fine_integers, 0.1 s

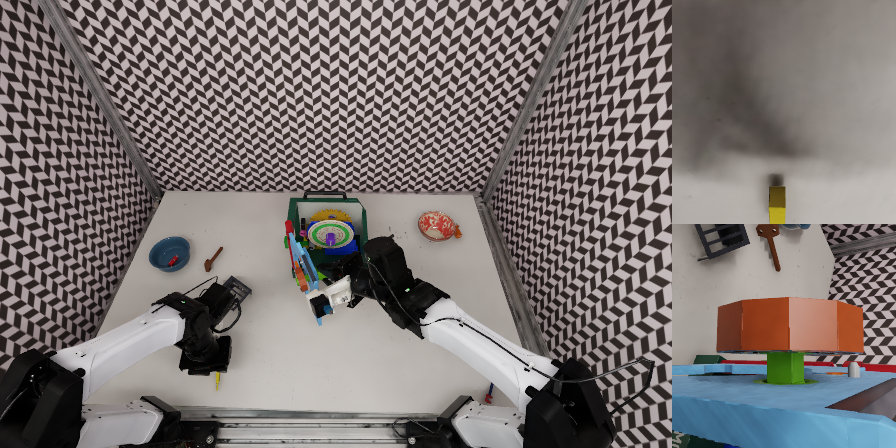R 286 -27 225, 48 76 -45, 46 21 86, 20. L 137 228 38, -12 -1 -99, 13 -99 0, 33. Camera -109 -52 870, 64 0 -77, 0 -100 0
28612,-2669,22521,10469,23283,15650,1975,13711,22846,3814,31225,1973,-1972,3302

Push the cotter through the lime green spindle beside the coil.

28586,-2665,22506,10469,23313,15636,0,13788,23032,2745,31300,1973,-1497,3290
